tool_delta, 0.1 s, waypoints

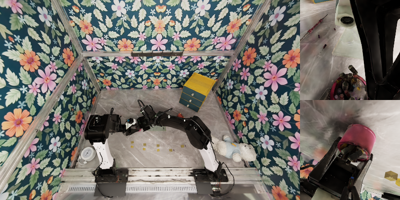R -102 826 411, -66 75 5, 39 40 -83, 3. L -108 878 430, 91 35 20, 22 -1 -98, 45. Camera 906, -1 78 63, 100 1 0

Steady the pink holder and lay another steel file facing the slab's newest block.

R501500493500500500497 L501500500499500500526
